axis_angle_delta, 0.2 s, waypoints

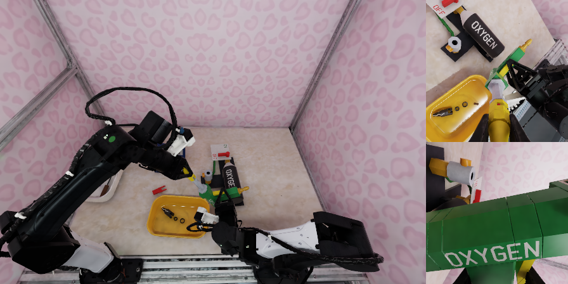R 211 -99 172, 100 2 -9, 8 25 96, 45. L 214 32 323, 13 -59 -79, -61 -68 41, 22. Camera -105 -28 828, 66 -4 -75, -2 -100 3

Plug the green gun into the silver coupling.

right position: 0.0 0.1 0.4; rotation: 0.53 -0.38 -0.76 1.3; gripper: 0.0
left position: 0.0 0.0 0.0; gripper: 0.0
